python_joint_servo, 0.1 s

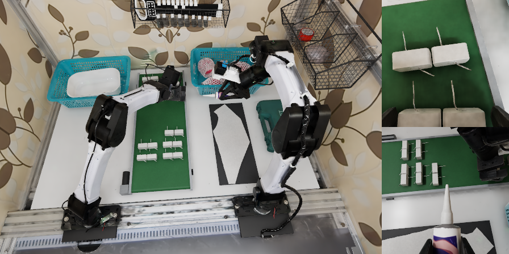R joints 1 102 101 -83 -42 -80, 338 -184 244, 6 68 -73, 99 -10 -1, 25. L joints -35 138 109 -25 -15 -20, 525 5 45, 63 -11 -77, -17 -99 1, 94. Camera -161 -40 851, 52 -3 -85, -7 -100 0
right.servo_j([0.023, 1.773, 1.767, -1.452, -0.732, -1.397])
right.gripper.move(0.025)
left.servo_j([-0.605, 2.408, 1.904, -0.437, -0.265, -0.348])
left.gripper.move(0.094)

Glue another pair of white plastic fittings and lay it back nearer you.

right.gripper.move(0.000)
left.servo_j([-0.605, 2.406, 1.907, -0.456, -0.273, -0.353])
